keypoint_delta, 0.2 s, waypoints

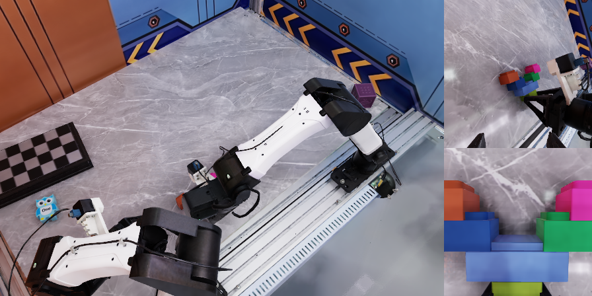R -24 865 424, -22 93 29, 77 -1 64, 31. L -182 745 321, 34 51 79, 67 -72 18, 50. Camera 892, 0 82 58, 100 0 0

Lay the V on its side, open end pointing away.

R500499501512501510496500497 L500500500497503499503497501
